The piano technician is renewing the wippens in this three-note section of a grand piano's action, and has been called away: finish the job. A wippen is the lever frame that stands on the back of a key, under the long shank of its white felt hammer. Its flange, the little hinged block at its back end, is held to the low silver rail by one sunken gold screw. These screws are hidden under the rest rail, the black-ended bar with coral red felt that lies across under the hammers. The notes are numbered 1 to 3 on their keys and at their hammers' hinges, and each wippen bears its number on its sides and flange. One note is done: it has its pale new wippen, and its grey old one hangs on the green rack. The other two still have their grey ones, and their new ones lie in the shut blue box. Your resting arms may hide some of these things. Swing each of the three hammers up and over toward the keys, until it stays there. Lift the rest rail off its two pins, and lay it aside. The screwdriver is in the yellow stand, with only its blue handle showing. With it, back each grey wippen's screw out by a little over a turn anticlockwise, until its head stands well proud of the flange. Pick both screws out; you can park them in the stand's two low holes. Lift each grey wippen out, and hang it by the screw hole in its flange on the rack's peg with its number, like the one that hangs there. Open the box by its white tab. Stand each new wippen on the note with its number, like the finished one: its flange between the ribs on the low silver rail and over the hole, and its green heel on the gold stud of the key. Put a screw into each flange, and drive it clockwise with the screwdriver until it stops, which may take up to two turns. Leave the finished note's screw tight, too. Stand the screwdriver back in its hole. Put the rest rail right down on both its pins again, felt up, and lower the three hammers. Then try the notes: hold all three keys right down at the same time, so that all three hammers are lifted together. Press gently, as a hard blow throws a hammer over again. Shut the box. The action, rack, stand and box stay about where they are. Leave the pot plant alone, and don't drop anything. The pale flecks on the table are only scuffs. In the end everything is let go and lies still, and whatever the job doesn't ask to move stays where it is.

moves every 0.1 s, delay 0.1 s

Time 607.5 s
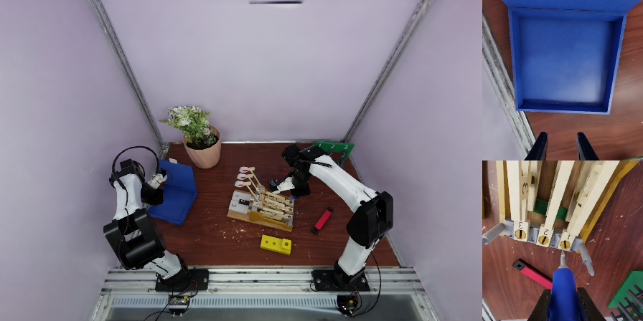C550 R557683355504600502493498600023 L410688351506598518596500470024

R496506504499494500490
R496506503499496501490
R495506503499497501490
R495506503
R495506502
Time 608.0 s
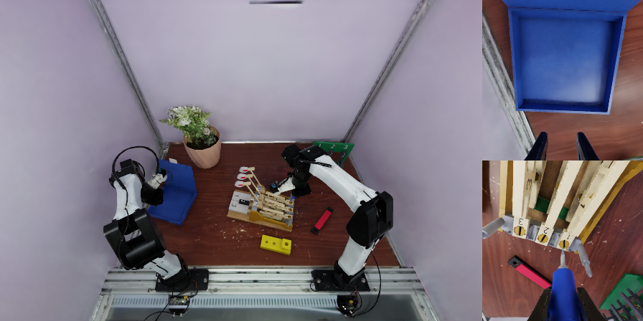C550 R557683355505600503487498599023 L410688351506598518596500470024

R496506502
R496506502
R496506501
R497505500
R497503500
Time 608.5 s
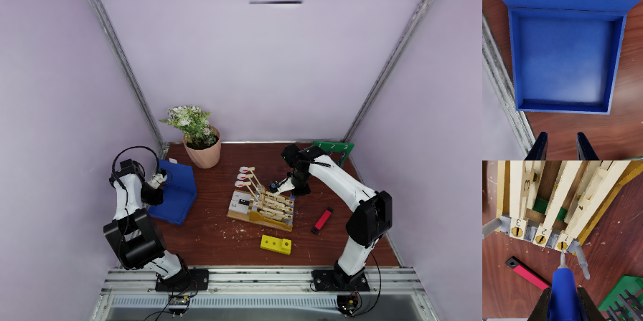C550 R556684356504600503485498599023 L410688351506598518596500470024

R498501499
hold
hold
hold
hold
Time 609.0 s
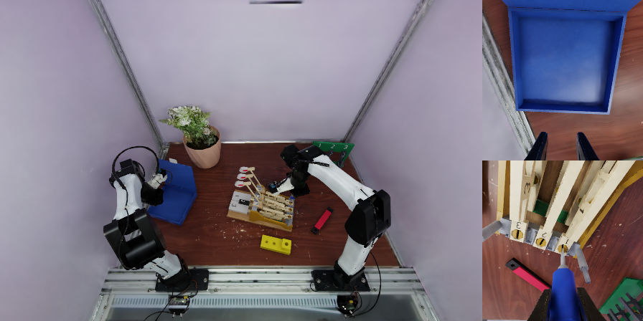C550 R556685356504600502485499599023 L410688351506598518596500470024

R500502500499500499490
R499504501
R498506501498500498490
R498506501
R498504501
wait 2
